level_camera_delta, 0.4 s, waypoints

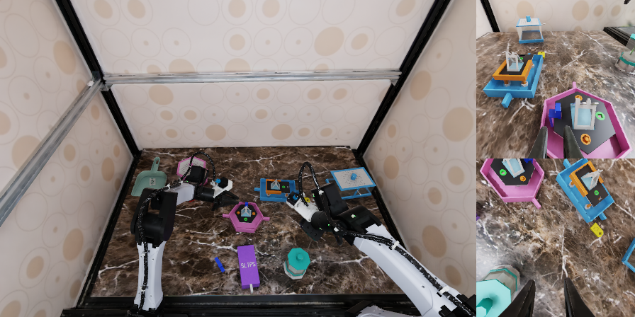R 218 732 385, -21 86 46, 66 -23 72, 30. L -17 832 530, 96 28 -4, -5 0 -100, 14. Camera 907, -1 74 67, 100 1 0

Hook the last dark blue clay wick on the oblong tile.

R448504488494512501499 L468479485499489506499
